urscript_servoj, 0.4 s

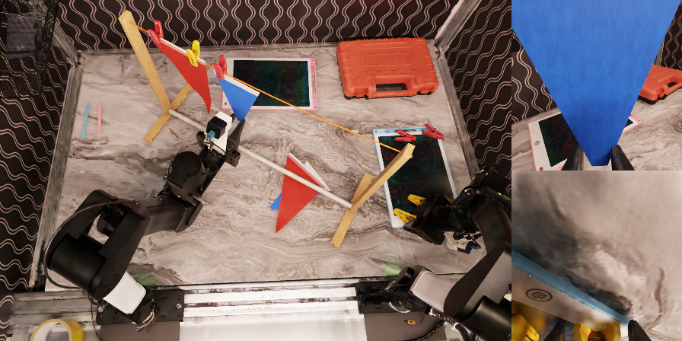R joints -37 76 34 -48 -21 90, 177 -367 21, 21 27 -94, -79 61 0, 47. L joints -32 100 32 70 2 3, 388 62 177, 84 -55 2, -55 -84 -5, 23. Camera -7 29 866, 37 -1 -93, -4 -100 -1
servoj([-0.6500, 1.3196, 0.5909, -0.8299, -0.3598, 1.5717]) # right
rq_move(125) # right
servoj([-0.5528, 1.7517, 0.5618, 1.2154, 0.0345, 0.0468]) # left
rq_move(191) # left

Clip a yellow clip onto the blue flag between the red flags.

servoj([-0.6500, 1.3206, 0.5909, -0.8288, -0.3598, 1.5686]) # right
rq_move(246) # right
rq_move(208) # left
